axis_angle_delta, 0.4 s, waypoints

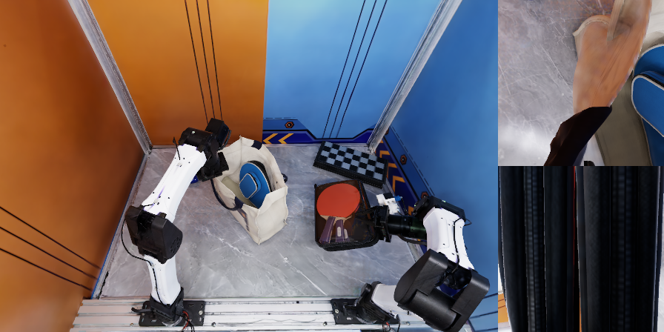R 222 -290 192, 42 76 -50, -23 -44 -87, 41. L 379 181 236, 31 4 -95, 36 -93 8, 5. Camera -136 55 879, 65 0 -76, -1 -100 -1

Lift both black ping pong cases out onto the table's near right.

right position: -0.2 -0.7 -3.0; rotation: 0.54 -0.84 -0.04 10.7; gripper: 0.0
left position: 0.1 -0.1 0.0; rotation: -0.19 -0.24 -0.95 0.3; gripper: 0.0
